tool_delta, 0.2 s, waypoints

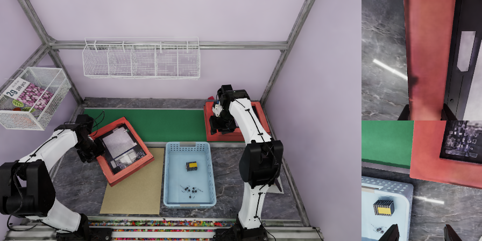R 174 709 505, -12 99 10, 99 11 13, 45. L -367 787 419, 5 99 13, 80 -12 59, 31. Camera 873, 1 78 63, 100 -1 0

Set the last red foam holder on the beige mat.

R482458510507501443501 L462508480487501544469
